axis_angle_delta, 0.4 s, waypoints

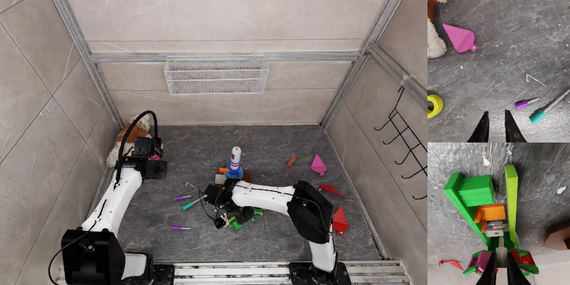R 219 -66 57, 23 -39 -89, 89 46 3, 12. L 338 281 176, 49 -4 -87, -11 -99 -2, 18. Camera -122 67 897, 64 -1 -77, -1 -100 0

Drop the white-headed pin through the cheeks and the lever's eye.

right position: -0.1 -0.7 0.2; rotation: -0.88 0.14 0.45 3.3; gripper: 0.0
left position: 0.0 0.0 0.0; rotation: -0.78 -0.09 -0.62 0.1; gripper: 1.8
